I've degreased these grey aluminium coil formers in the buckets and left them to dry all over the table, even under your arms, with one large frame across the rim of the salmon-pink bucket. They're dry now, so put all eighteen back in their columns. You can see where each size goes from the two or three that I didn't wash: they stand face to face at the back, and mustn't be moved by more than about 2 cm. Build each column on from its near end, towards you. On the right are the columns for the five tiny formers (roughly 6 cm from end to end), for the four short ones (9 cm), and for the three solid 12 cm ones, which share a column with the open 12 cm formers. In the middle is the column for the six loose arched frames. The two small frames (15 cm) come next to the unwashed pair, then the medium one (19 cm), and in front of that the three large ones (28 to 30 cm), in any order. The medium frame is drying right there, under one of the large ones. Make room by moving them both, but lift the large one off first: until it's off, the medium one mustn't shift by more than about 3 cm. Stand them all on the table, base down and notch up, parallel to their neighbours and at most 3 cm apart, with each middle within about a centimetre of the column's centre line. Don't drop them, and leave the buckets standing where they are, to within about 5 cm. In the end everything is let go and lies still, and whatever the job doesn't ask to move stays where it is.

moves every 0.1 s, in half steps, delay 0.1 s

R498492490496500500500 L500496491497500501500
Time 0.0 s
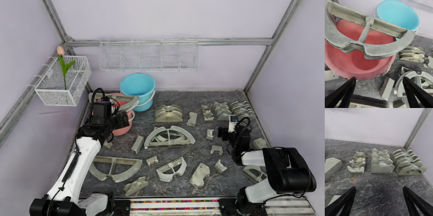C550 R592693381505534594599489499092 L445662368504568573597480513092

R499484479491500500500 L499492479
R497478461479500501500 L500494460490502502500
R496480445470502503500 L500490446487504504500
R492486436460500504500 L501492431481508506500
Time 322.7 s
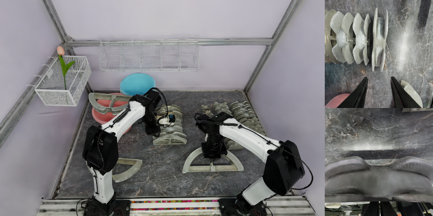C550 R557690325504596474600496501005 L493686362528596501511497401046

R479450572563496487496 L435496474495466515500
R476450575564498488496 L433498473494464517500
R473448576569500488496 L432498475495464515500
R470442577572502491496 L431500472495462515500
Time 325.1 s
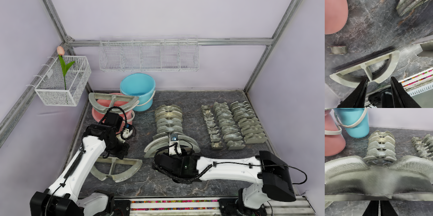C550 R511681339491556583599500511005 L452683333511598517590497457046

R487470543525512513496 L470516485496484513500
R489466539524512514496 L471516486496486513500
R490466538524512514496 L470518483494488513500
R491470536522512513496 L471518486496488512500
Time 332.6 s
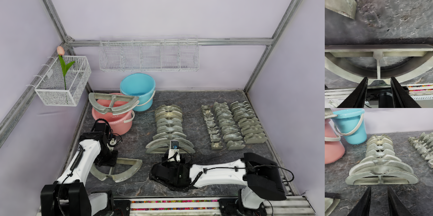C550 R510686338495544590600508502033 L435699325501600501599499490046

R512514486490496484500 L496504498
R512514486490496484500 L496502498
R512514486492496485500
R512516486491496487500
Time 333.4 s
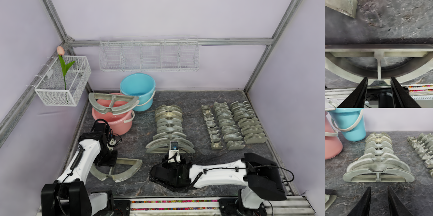C550 R511686336497546589600502503033 L435700325501600500600499491046

hold
hold
hold
hold
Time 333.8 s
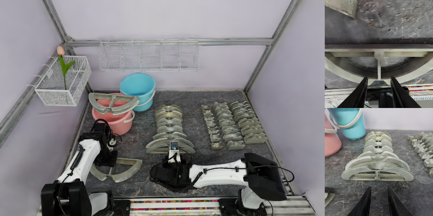C550 R512687336497548588600500503033 L435700325501600500600499491046

hold
L499514502
L500528504
L499542506
L498544508503498499500
L498538513506500501500
L499530515509500500500
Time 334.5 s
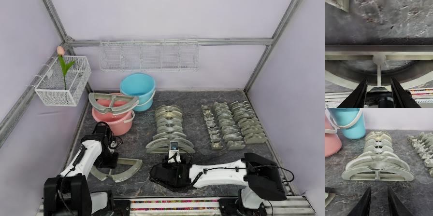C550 R512687336497548588600501503033 L435705324501600498600499491046

L500522513508500502500
L500520509504500500500
L501518503
L503520499500500500500
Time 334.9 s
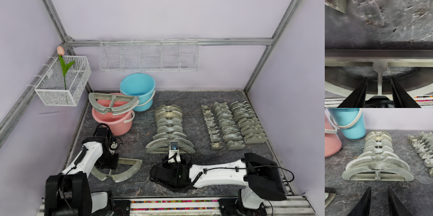C550 R511687336497548588600501503033 L434709325501600500600499492046

L502520496498500499500
L501514498
L502508501500502500479
L502504501502500501479
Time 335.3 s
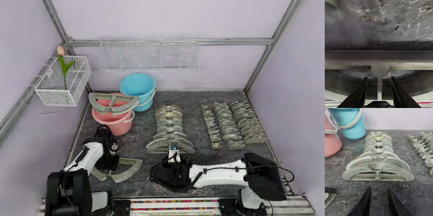C550 R511687336497548588600501503033 L435711324501600498600499492046

L502504501502500501488
hold
hold
hold
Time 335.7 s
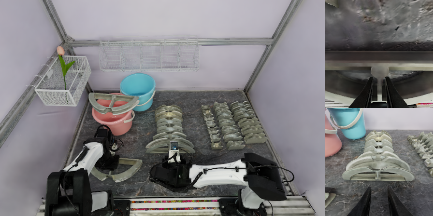C550 R511687336497548588600501503033 L435712324501600499600499492026

hold
hold
hold
R494496499502500505500 L500498500500500500475
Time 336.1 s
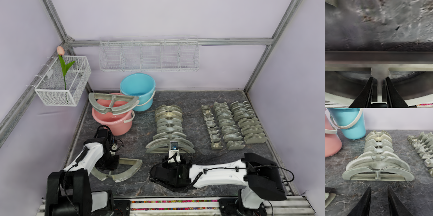C550 R511687336497548588600501503033 L435712324501600499600499492026

R487492498503500513500 L499498502500500500475
R476482495503498526500 L499490506504500500490
R468474493504498536500 L498482513506500501493
R461466489504498545508 L499462515507500499493
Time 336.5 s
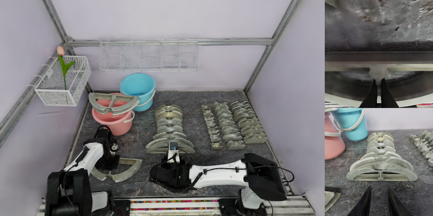C550 R509686336493547588600507504033 L435712325501600499600499492008

R459460488504498551508 L497444519509500500493
R467464490503498548509 L504426506507496499493
R473470491501498543505 L509414496506494496493
R480476490500498536507 L515416470499488493493
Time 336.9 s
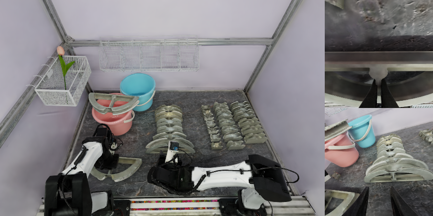C550 R502680334482542589595530505044 L435707324501600499600499493008

R482480491499496529500 L522422446492486489493
R485482490498496526506 L537428462495476479493
R487482489498496526500 L547430486502466474493
R486478488497494528508 L556428517511458470493
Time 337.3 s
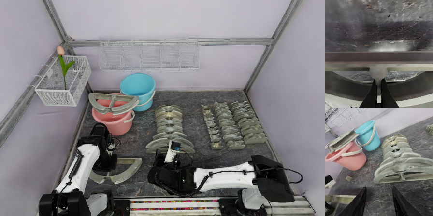C550 R499676333476537590590544506051 L437698318505600497600495501008

R487476487498494530506 L563426536516454468493
R482472487497492532510 L567422549518452464493
R480470486498492535507 L568420556514452462493
R480466486497492537508 L570418562513452462493
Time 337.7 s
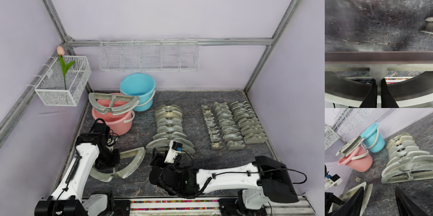C550 R496672332471534589584554507061 L444692320516599502597484518008

R481466484497492537500 L571420564509454460493
R481462484497490537500 L575422564504456457493
R481462484497490537500 L574422566502456456493
R483460485497490537500 L578422568500458455493
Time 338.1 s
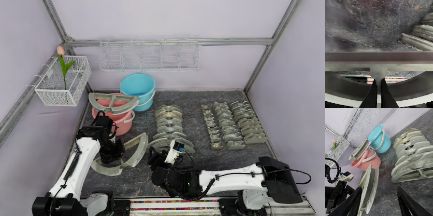C550 R493666330463527589571569509068 L454683328530595508586470542008

R485462486497490537500 L574424566499460457493
R488470487497490528500 L563434556501470462493
R487478494497490523500 L556438553501474467493
R488484496498490517500 L551442546501480471493
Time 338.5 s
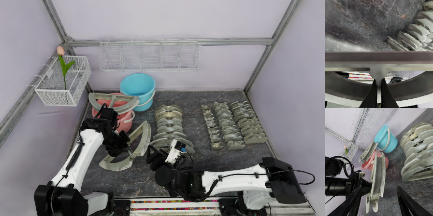C550 R491660329457521588559580510068 L462677334541591509571462559008

R489488499499490515500 L549442545503482472493
R491490500501492512500 L546444541506486474493
R495494502500492509500 L541446538507490477493
R496498500500492504500 L535450533508494479493
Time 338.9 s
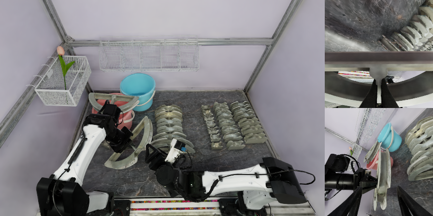C550 R489657328454518587553584511068 L466675337545589508563462568008

R497504505500494500500 L532452534510496480493
R499508511 L531454531510496480493
R498512517 L535454533509498482493
R498514521500498496500 L537452534509498482493
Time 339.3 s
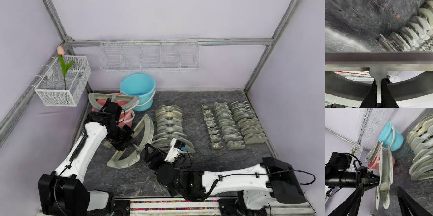C550 R488657328452517586551585511068 L468674339547588508559462571008

R496514516501498494500 L533452532511500483493
R496514509501496494500 L529454528512500481493
R493514505501494494500 L524456523513502484493
R494514504501494494500 L522458522514502485493
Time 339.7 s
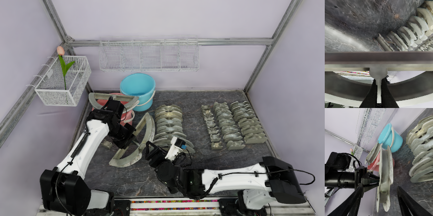C550 R489657331454517587551586511068 L470673340548588507557463573008

R494514504501494494500 L521458521514502485493
R494512504501496494500 L521458521514504485493
R496512503501496494500 L520464519513504487493
R497510501 L515476514510504489493
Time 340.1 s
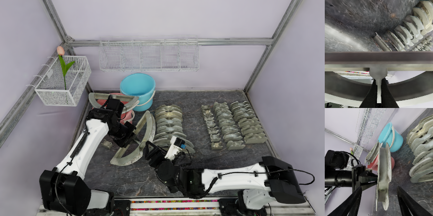C550 R488657331453517586552585511068 L471670342550586509556459572008

R498506499 L508490506505502494493
R500506500 L504496502
R502506501
R502506501
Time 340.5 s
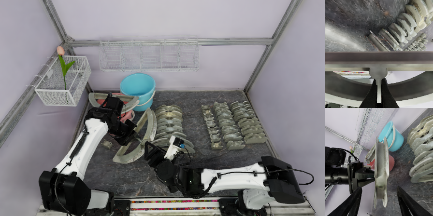C550 R487657331452518586553584512068 L473668343554584511555456571008

R502504501
hold
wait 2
R496506512497498501500
R490510524493496501500
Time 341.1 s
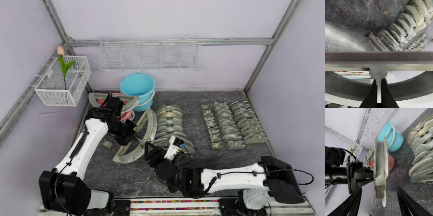C550 R487658331452518586553584512068 L473668343554584511555455571008

R481508533495496502500
R475500532496494503500
R470488523499494506500
R469474518502494510500
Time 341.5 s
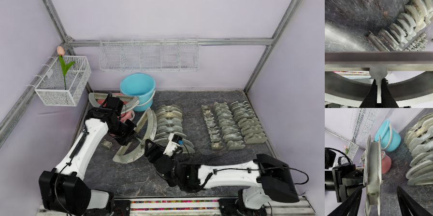C550 R487663337452522585556582510068 L473668343554584511555455571008

R471466513503496513500
R478470513502498510500
R484476514501500507500
R489478517501502507500
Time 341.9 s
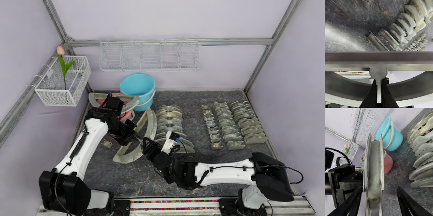C550 R485663339451521585555583511068 L473668343554584511555455571008

R490482515502504505500
R490482511502502505500
R489478508501502507480
R490472506501500507480
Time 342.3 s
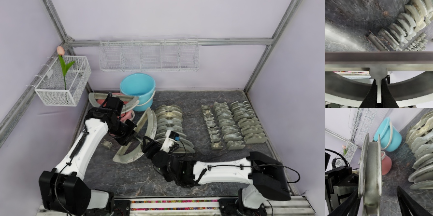C550 R484664341452522585555583510064 L473668343554584511555455571008

R491472504501500507488
R496482504
R496484503
R496484503
R496484503
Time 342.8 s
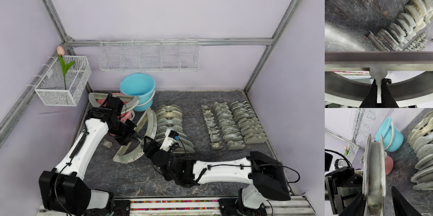C550 R484662341452521585554584510049 L473668343554584511555455570008

R497486501
R499492502
hold
hold
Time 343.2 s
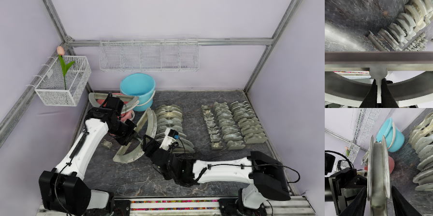C550 R483661342452520585553584510048 L473668343554583511555455570008

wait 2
R500498500501502503460
R500498500501502503460
R499472502503502513467
R498446504505504525466
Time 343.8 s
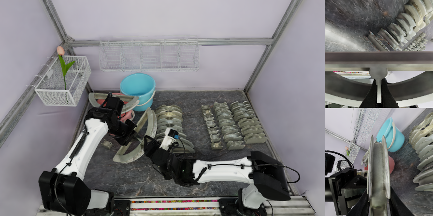C550 R483661342452520585553584510035 L473668343554584512555455570008

R498420504507506535466 L499500497500500500525
R500394504510506547490 L498500499500500500525
R500394504510506547490 L498502499499500502519
R497392505510506547490 L497516496494500504500
